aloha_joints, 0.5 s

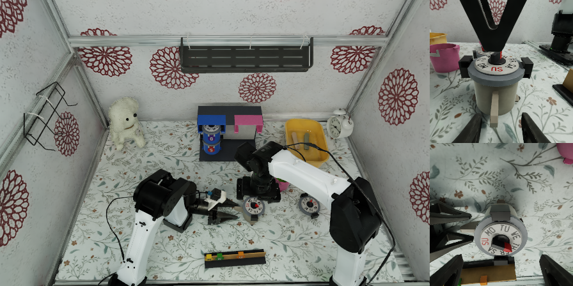R joints 37 109 91 -75 -1 44, 277 -81 115, 0 0 -100, -10 -100 0, 89. L joints -27 138 44 80 69 9, 275 -12 32, -12 -99 -8, -99 12 4, 42. Camera -124 62 897, 64 -1 -77, -2 -100 0
[-0.476, 2.401, 0.765, 1.395, 1.203, 0.157, 0.44, 0.650, 1.908, 1.580, -1.315, -0.024, 0.761, 0.93]

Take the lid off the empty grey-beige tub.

[-0.475, 2.404, 0.774, 1.422, 1.181, 0.149, 0.44, 0.650, 1.908, 1.580, -1.315, -0.024, 0.761, 0.94]
